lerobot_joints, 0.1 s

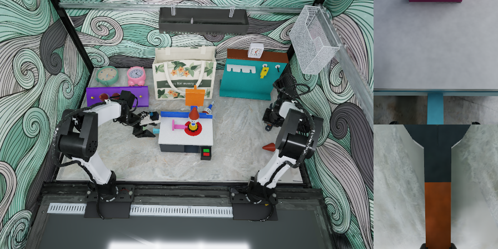R joints -19 102 61 -30 2 3, 353 -439 50, 31 -14 -94, -40 -92 1, 18. L joints -10 97 54 -39 43 78, 279 143 80, -1 -69 -72, -100 2 -1, 61. Camera -194 -12 931, 51 0 -86, 1 -100 1
{"right_j1.pos": -19.5, "right_j2.pos": 102.4, "right_j3.pos": 61.0, "right_j4.pos": -29.8, "right_j5.pos": 1.9, "right_j6.pos": 3.4, "right_grip.pos": 19, "left_j1.pos": -9.7, "left_j2.pos": 96.8, "left_j3.pos": 54.4, "left_j4.pos": -39.0, "left_j5.pos": 42.7, "left_j6.pos": 78.4, "left_grip.pos": 63}

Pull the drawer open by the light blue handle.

{"right_j1.pos": -19.5, "right_j2.pos": 102.4, "right_j3.pos": 61.0, "right_j4.pos": -29.8, "right_j5.pos": 1.9, "right_j6.pos": 3.4, "right_grip.pos": 0, "left_j1.pos": -11.9, "left_j2.pos": 97.6, "left_j3.pos": 51.7, "left_j4.pos": -33.2, "left_j5.pos": 44.3, "left_j6.pos": 75.2, "left_grip.pos": 64}
